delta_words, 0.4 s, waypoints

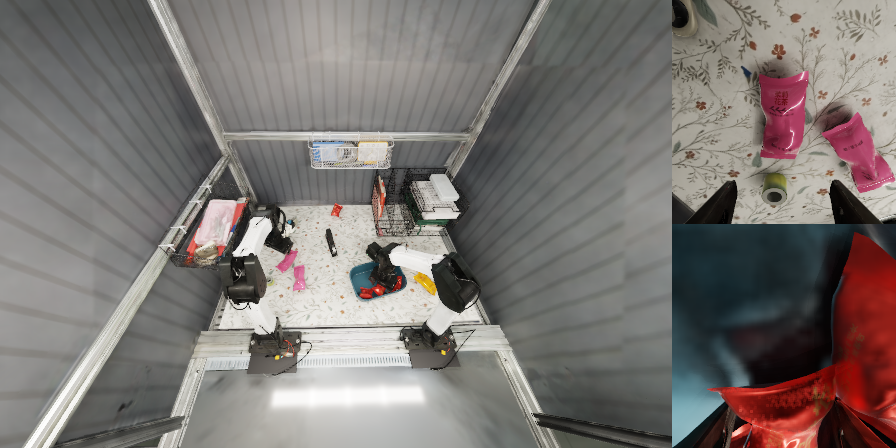R 206 857 326, 1 99 -16, 83 -10 -56, 63. L -252 753 460, 3 100 6, 89 0 -45, 63. Camera 882, 0 78 63, 100 0 0

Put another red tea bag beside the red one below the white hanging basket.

R right 2 down 6 near 6 tipnear 2 close 28 L near 1 tipaway 0 open 1
